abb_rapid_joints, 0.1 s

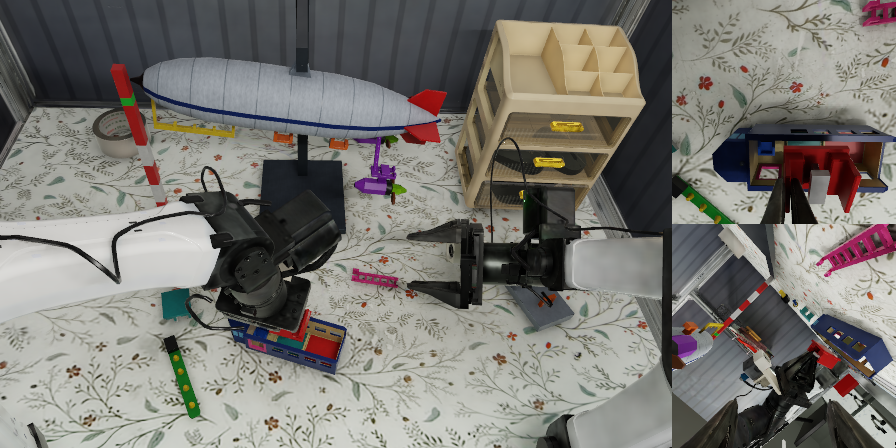R joints -3 88 34 -3 -74 76, 275 -154 121, 19 96 -22, -68 -3 -73, 61. L joints -55 95 67 -50 -10 -36, 217 43 85, 26 -8 -96, -31 -95 0, 3. Camera -122 2 696, 63 -6 -78, -4 -100 5
T_ROB_R: MoveAbsJ [-3.4,87.7,34.1,-2.7,-74.4,75.8], vmax, fine, tool0;
T_ROB_R: g_MoveTo 60.8;
T_ROB_L: MoveAbsJ [-55.3,94.7,67.4,-50.3,-10.0,-36.3], vmax, fine, tool0;
T_ROB_L: g_MoveTo 3.3;

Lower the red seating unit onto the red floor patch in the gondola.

T_ROB_R: g_MoveTo 60.9;
T_ROB_L: MoveAbsJ [-55.5,94.6,64.9,-48.1,-9.6,-36.0], vmax, fine, tool0;
T_ROB_L: g_MoveTo 0.0;
